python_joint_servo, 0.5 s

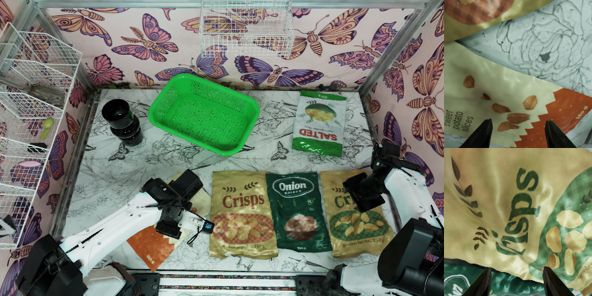R joints -20 93 62 -60 0 48, 255 -397 73, -1 1 -100, -92 -38 1, 54. L joints -40 85 56 -63 1 68, 175 153 81, -5 0 -100, -95 30 5, 53. Camera 19 14 897, 45 1 -89, 1 -100 0
right.servo_j([-0.343, 1.627, 1.087, -1.050, 0.007, 0.835])
right.gripper.move(0.054)
left.servo_j([-0.701, 1.492, 0.974, -1.094, 0.013, 1.183])
left.gripper.move(0.053)

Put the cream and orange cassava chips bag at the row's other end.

right.servo_j([-0.356, 1.668, 1.107, -1.026, 0.008, 0.731])
left.servo_j([-0.599, 1.350, 0.805, -1.043, -0.015, 1.247])
left.gripper.move(0.054)
